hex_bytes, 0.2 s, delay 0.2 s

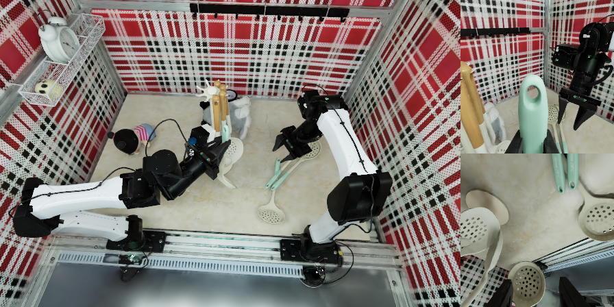R 171 661 442, -46 89 -2, 51 24 -83, 40. L -12 502 376, 70 -3 71, 71 3 -70, 19. Camera 885, 1 83 56, 100 -1 0

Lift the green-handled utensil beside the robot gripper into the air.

8D27E986876A8C67A09297F37557E48D17587CBFFF
